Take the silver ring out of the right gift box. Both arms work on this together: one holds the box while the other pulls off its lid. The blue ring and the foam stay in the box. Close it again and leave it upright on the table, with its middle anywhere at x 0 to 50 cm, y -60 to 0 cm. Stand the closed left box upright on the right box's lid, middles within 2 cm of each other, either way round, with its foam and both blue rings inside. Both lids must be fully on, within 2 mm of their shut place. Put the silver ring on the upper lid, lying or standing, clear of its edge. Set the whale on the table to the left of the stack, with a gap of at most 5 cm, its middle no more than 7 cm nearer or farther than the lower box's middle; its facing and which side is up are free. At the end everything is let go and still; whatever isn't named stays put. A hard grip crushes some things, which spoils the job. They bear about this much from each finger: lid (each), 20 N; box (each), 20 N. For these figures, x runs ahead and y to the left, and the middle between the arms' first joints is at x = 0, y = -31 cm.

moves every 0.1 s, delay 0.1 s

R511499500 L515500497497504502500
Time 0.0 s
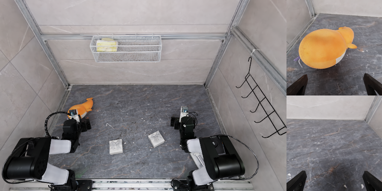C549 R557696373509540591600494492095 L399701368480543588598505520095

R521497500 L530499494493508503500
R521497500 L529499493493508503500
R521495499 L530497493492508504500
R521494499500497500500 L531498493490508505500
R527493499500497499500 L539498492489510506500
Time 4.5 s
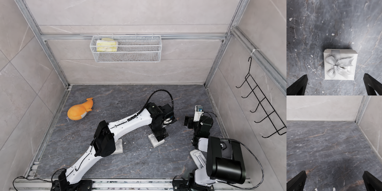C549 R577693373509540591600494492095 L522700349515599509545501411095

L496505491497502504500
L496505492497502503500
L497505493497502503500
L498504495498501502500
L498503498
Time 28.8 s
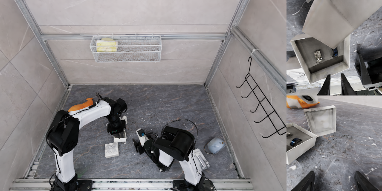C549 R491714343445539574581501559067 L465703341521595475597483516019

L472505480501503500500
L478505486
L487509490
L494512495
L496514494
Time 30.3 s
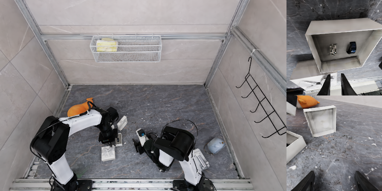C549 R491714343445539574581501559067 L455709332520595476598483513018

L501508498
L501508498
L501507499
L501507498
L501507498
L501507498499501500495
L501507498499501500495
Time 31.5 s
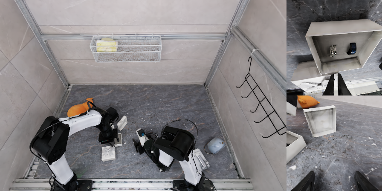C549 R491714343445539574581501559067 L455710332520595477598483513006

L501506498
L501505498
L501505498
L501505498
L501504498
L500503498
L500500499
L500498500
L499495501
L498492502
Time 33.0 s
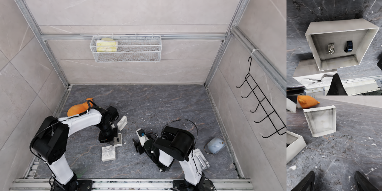C549 R491714343445539574581501559067 L456708333520595476598483512000

L502479503511487491500
L504484501513483488500
L506489502514481487500
L510491506515480486500
L512491509516480486500
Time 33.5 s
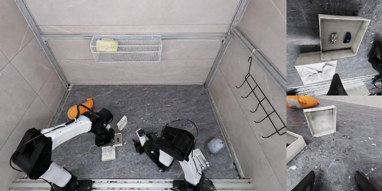C549 R491714343445539574581501559067 L454704329532595495592470525000

L514490511517480485500
L515489511518481485500
L514489513519480485500
L513488515519479485500
L510487516515484489500
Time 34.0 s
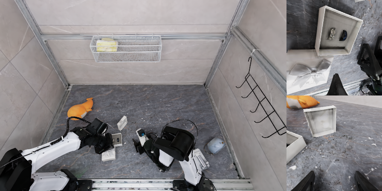C549 R491714343445539574581501559067 L456705326544588517581453535000

L508486518510489492500
L507486518507493495500
L505489514505495496500
L503491511504497497500
L503491509504498498500
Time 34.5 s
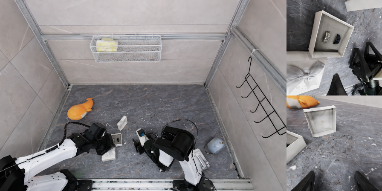C549 R491714343445539574581501559067 L458704328547584528574445540000

L502492507504499498500
L501493506503499499500
L501494505
L501495503
L502496502
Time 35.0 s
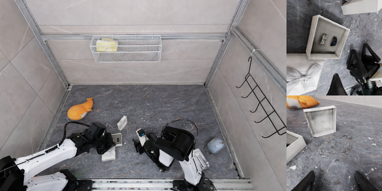C549 R491714343445539574581501559067 L458703329547583531573444539000

L502496502
L501497502
L501498501
hold
hold
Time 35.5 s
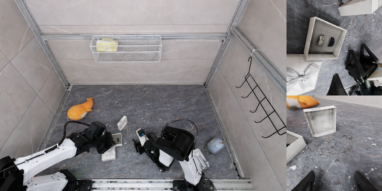C549 R491714343445539574581501559067 L459702330548582532572443539000

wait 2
R500501500500500500528 L500491505493497500540
R500500501500500500528 L499482511487495501540
R505497494500500500515 L500483522480494501540
R509493487 L498495525475493502540
R513489482 L496510522470494503540
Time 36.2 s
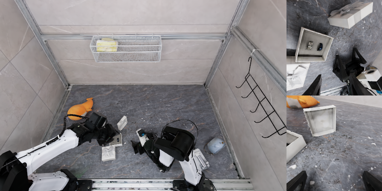C549 R493713342446540574581501559093 L460693341546584528569446549067

R512487481 L496514519469495503527
R508492487 L497511520469495502512
R506499494 L498509520470494502500
R503504499499502498500 L498509519469494501500
R503505499499502498500 L497511515469494501500
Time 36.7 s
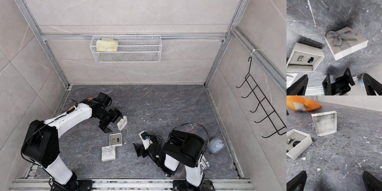C549 R495709337444538574580501560093 L460694357542590509564463567094

R502504499 L496511502474496501500
R502504499 L496512496475496501500
R501503500 L497511493476496501500
R501502500 L498511499477496501500
R501502500 L496513498479496501500
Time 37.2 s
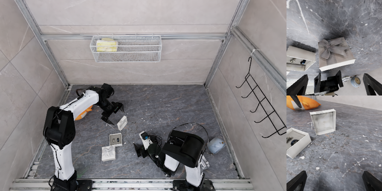C549 R496710337445539574581501559093 L461695368541591494560478577094

L496511490481497501500
L497511487483497501500
L499510487484497501500
L499512491484497500500
L499513492485497500500
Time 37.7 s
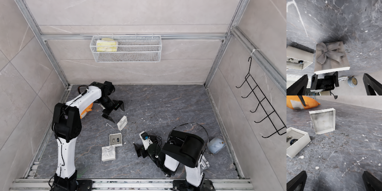C549 R496710337446539574581501559093 L461697372541590486558486580094

L498514492485497500500
L499513491485497501500
L499510489486498500500
L498509486487498500500
L497509484488498500500
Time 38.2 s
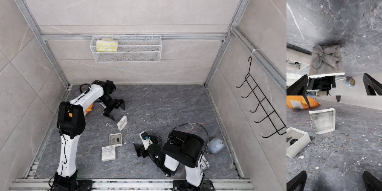C549 R496710337446539574581501559093 L461699374541589482557490582094

L497508485489498500500
L498508486489498500500
L498509485489499500500
L498508487490499501500
L499506491493499501500
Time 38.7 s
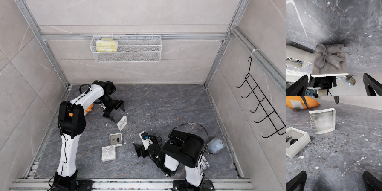C549 R496710337446539574581500559093 L460700372541588477556496583094

L499502495497499500500
L500499498
hold
hold
hold
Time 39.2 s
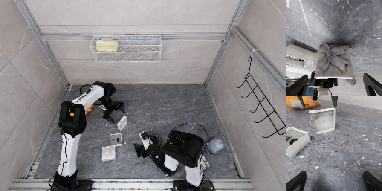C549 R496710337446539574581500559093 L460701371541587474555498583094

hold
L500498501
L500497502
L501497502
L500497502
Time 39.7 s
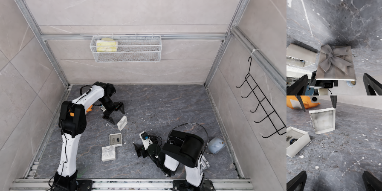C549 R496710337446539574581500559094 L460702370541587473555499583094

L500497502
L500497501
L500497501
L500497501
hold
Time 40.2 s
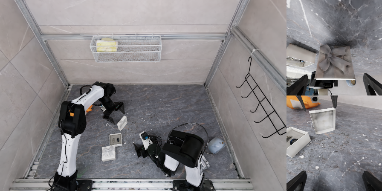C549 R496710337446539574581501559094 L460701370542587474555498583094

hold
hold
L505510496498501498500
L510520491497501495500
L513525489497501495500
L514524490499500496500
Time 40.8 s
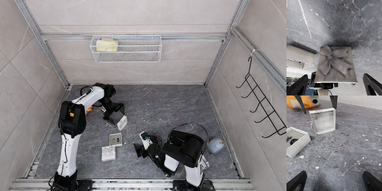C549 R496710337446539574581501559094 L461704369543586473555499583094

L512513498501500497495
L511506500502500498495
L510500502502501498495
L507500500501501498495
L506499498500501499495
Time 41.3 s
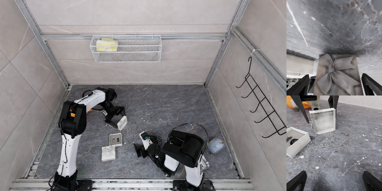C549 R496710337446539574581501559094 L462709368544585473554498584088

L506499498500501499495
L505500498500501499495
L504500499500501499495
L502500499500500499495
L500500500500500500495
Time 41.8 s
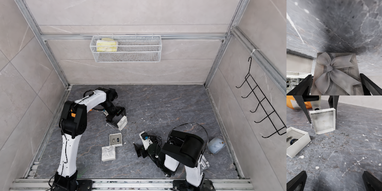C549 R496710337446539574581501559094 L464709368545585473555497583079

L500501500500500500495
L499501499500500500495
L499500499500500500495
hold
hold
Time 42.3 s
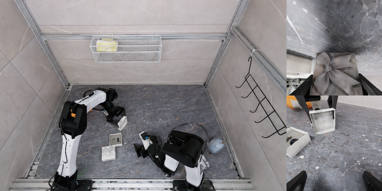C549 R496710337446539574581501559094 L464709368545585473555497583073

hold
L496490501501501502495
L493481502503501503508
L488478504509504508500
L484478507515506512500
L480485508519508516500
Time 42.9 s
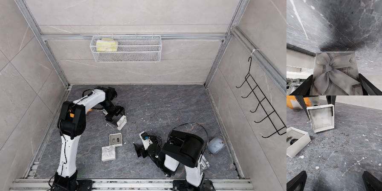C549 R496710337446539574581501559094 L462704368542588477556495583073

L479494508520509518500
L478503508520509519500
L477508511520509519500
L477507514521509519500
L477505517523510519500
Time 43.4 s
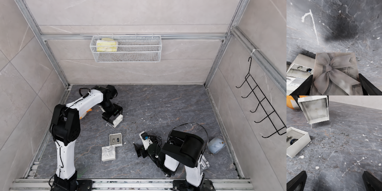C549 R496710337446539574581501559094 L456701367523597493565490575073

L478503519524510519500
L478503520525510519500
L479504521525510520500
L479504522525509520500
L480503524526509520500
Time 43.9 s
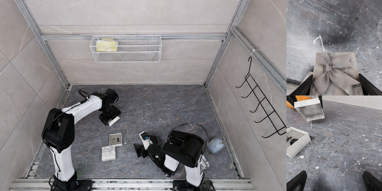C549 R496710337446539574581501559094 L450703368503599515576488564073

L480502524526509519500
L480501525527509519500
L481500526527509519500
L482500527528509520500
L483500528528509520500
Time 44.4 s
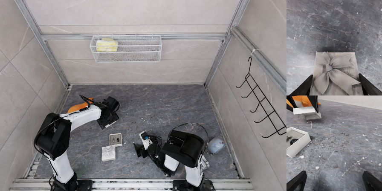C549 R496710337446539574581501559094 L443707369487592538585491552073

L484499528529509519500
L484497529529508519500
L485495529530508518500
L485496528529508519500
L487497525527507517500
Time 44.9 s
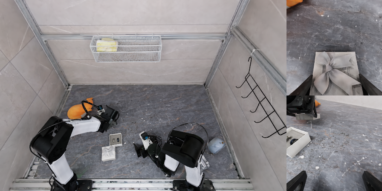C549 R496710337446539574581501559094 L438712371477577559592497540073

L490496524524505515500
L493495523521504512500
L496494521517502510500
L497496517513500507500
L498498515510499505500
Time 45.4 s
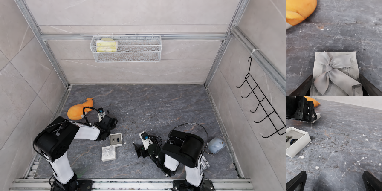C549 R496710337446539574581501559094 L435714374474561575595502532073

L497502511507498504500
L496506508505498504500
L495505506505498504500
L495504505504498504500
L495501505504498504500
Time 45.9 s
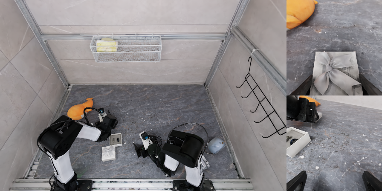C549 R496710337446539574581501559094 L436715375474558578595501531073

L495501506504498504500
L495501505503498504500
L495502505503497504500
L495501504502497504500
L496501503501498503500
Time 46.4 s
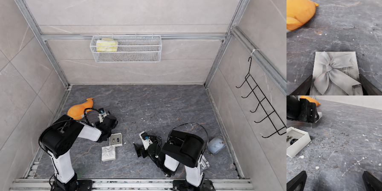C549 R496710337446539574581501559094 L435715376472555579595502532073

L499501502
L500500501
hold
hold
hold
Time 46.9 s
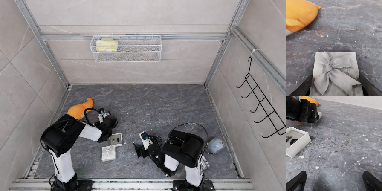C549 R496710337446539574581501559094 L434715377470554579594503533073

hold
hold
hold
hold
L500500500500501499522
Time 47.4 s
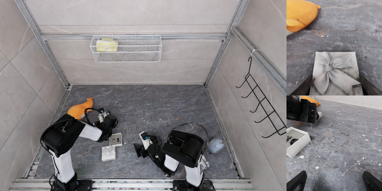C549 R496710337446539574581501559094 L434715377470554579594504533073

L500500499500501499522
L501499500501500499513
hold
L501488499
L501478499
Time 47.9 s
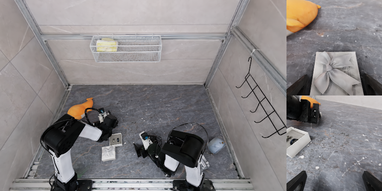C549 R496710337446539574581501559094 L434716376470554578594505533094

L506470492495501497500
L512463486491502495500
L519470479485504493500
L520482471479504493500
L517495464474504494500
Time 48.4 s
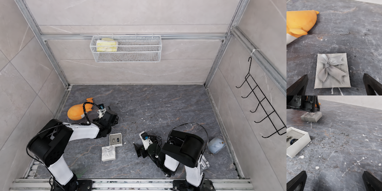C549 R496710337446539574581501559094 L438704374474561575595503530094

L516500460471504494500
L516498458471504493500
L517495458472503492500
L518495457473503492500
L519495457473503492500
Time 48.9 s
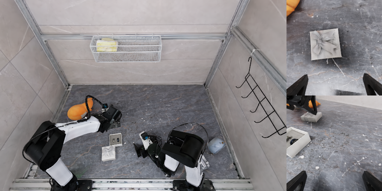C549 R496710337446539574581501559094 L446703363484585551598505521094

L519497457472503492500
L518498458473503492500
L512501467479501495500
L510503468480501496500
L510502471481501497500
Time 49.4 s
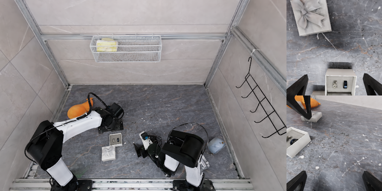C549 R496710337446539574581501559094 L452702354493595530599502516094

L511500474483501496500
L510499478486501496500
L508500480488500497500
L507501483490500498500
L507501485491500498500
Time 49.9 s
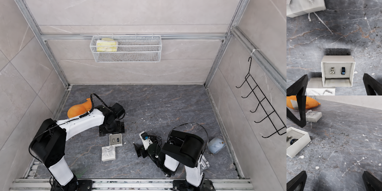C549 R496710337446539574581501559094 L455703348497599514599501513094

L507501486491500498500
L507500486492500498500
L507500487492500498500
L505499489494499499500
L503498492495499499500
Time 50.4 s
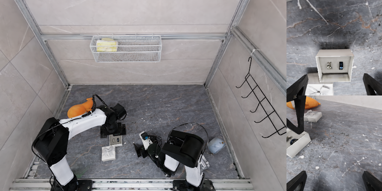C549 R496710337446539574581501559094 L457704345500600506599500511094

L502498494497499499500
L501497495497499500500
L501497496
L501497496
L501498496
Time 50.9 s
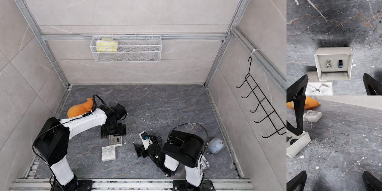C549 R496710337446539574581501559094 L458704344500600504599499511094

L500499496
L500500497
hold
hold
hold
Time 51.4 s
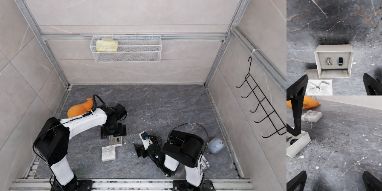C549 R496710337446539574581501559094 L458704343500600502599500512094

hold
L499512500
L498524499501499499500
L498531498
L497532497
L499521501501500499495
L501511503502500499495
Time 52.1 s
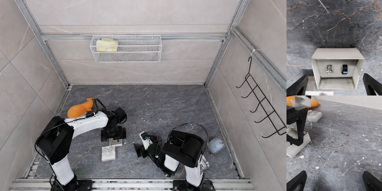C549 R496710337446539574581501559094 L457712341499600501599501513093

L500505503502500499495
L499505501501500500495
L498505499500500500495
L497505499500500500495
L497504498500500500495
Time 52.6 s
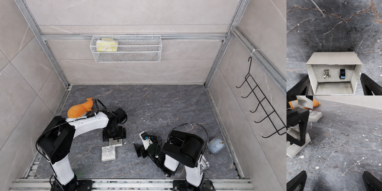C549 R496710337446539574581501559094 L458712342500600503599499513084

L497503499500500500495
L499501500500500500495
L500499501500500500495
L500499500500500500495
L499499500500500500495
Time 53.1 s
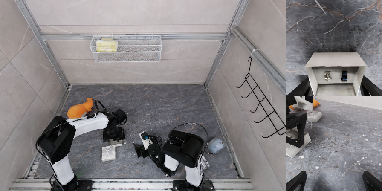C549 R496710337446539574581501559094 L457714342500600503599499513076

L499499500500500500495
L500499500500500500495
L500499500500500500495
hold
hold
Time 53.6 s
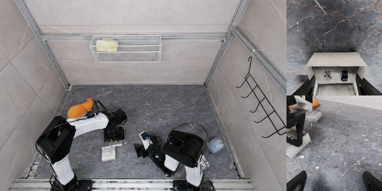C549 R496710337446539574581501559094 L457714342500600503599499513069

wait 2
L505490505499499500495
L509482509498498499495
L522481514494492497495
L532486515490486496508
L537495511485481496500
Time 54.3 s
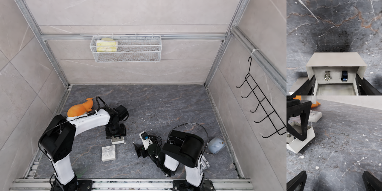C549 R496710337446539574581501559094 L463708347503600501598497517068

L537499507482479495500
L536498504482478495500
L534496503483479495500
L527496500485482497500
L522498498487485497500
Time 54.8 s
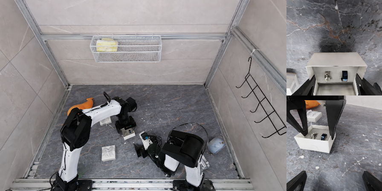C549 R496710337446539574581501559094 L477709354512598487591495540068

L518500496488487498500
L517500497489488498500
L516500498490490498500
L514500498491492499500
L510500497493494499500
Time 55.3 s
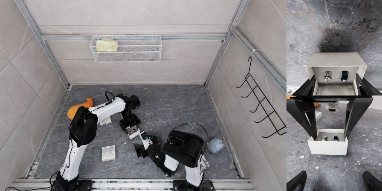C549 R496710337446539574581501559094 L483709355517596479585496552069

L507503496494496500500
L505505495496497500500
L506508497496498500500
L506509497497498500500
L506508498
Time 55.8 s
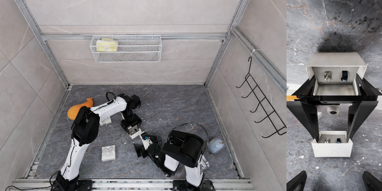C549 R496710337446539574581501559094 L484710354518596476584498555069

L506505498
L506503498
L506502498
L506502498
L505502497
L505502498
L504502499
